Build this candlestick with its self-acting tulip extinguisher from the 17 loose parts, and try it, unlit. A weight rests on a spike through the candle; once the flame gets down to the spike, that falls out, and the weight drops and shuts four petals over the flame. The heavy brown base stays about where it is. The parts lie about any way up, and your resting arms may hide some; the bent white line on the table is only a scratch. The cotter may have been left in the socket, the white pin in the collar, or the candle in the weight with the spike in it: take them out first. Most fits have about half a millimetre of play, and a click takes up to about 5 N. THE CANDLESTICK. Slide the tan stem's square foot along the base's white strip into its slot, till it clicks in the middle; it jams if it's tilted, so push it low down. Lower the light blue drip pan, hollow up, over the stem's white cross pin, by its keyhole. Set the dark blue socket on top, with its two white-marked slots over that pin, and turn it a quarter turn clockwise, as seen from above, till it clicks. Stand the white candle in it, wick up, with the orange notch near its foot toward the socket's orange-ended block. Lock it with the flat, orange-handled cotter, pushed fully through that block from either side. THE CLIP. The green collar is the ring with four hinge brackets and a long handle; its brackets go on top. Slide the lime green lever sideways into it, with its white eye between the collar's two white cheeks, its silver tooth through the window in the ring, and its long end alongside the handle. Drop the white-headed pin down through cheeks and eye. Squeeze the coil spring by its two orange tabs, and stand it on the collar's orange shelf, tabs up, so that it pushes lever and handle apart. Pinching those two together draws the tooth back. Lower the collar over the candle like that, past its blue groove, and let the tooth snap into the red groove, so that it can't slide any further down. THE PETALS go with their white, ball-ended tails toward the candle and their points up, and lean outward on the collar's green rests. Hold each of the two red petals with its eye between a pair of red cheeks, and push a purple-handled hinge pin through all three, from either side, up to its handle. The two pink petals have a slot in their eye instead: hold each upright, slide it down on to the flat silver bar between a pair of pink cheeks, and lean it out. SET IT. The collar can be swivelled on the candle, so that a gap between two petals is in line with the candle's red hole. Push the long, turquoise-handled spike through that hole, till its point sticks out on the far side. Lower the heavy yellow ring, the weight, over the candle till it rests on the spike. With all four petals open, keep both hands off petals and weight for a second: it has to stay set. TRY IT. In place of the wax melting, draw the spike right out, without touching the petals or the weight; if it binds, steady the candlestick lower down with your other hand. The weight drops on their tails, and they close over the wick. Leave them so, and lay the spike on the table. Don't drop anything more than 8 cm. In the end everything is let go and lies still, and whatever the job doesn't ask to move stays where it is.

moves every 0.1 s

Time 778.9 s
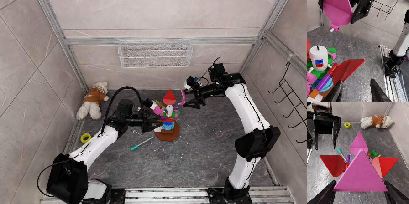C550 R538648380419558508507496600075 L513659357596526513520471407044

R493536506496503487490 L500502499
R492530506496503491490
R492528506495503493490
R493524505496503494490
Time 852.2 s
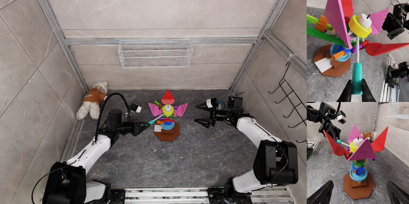C550 R557666373404517523523500597086 L496675361588534534548442434015

L489501488
L489501488
L489501488
L490501488
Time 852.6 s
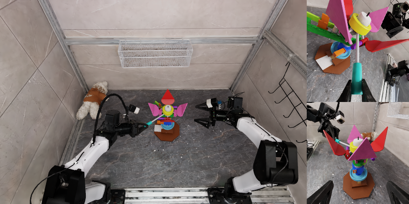C550 R557666373404517523523500597086 L494675359588534533548442434015

L490501488
L489500488
L490500488
L490501488
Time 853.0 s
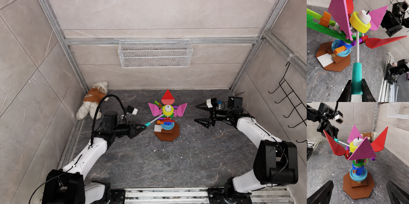C550 R557666373404517523523500597086 L492675357588534534548442434015

L489501488
L490500488
L492499488
L493498487
